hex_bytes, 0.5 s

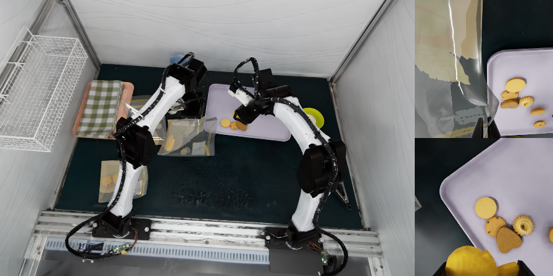R 144 807 532, -38 87 32, 68 3 73, 55. L -16 819 522, 26 96 -1, 17 -4 98, 4. Camera 961, 2 88 47, 100 -2 0

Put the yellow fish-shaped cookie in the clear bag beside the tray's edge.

8984D7751A5B7F6475730800800800800800800FFF
